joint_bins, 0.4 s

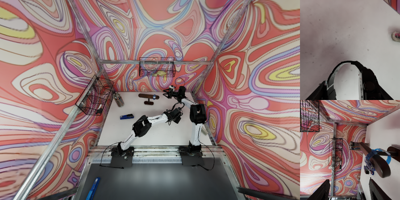R joints 6 125 91 27 -69 77, 523 -94 229, 26 96 -5, 9 -8 -99, 61. L joints -62 133 107 -23 -2 -17, 298 -221 78, 34 -55 -76, -71 -68 17, 64. Camera -108 64 896, 62 0 -78, 0 -100 0

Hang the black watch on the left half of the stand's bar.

128 128 128 128 128 128 164 128 128 129 128 128 128 174
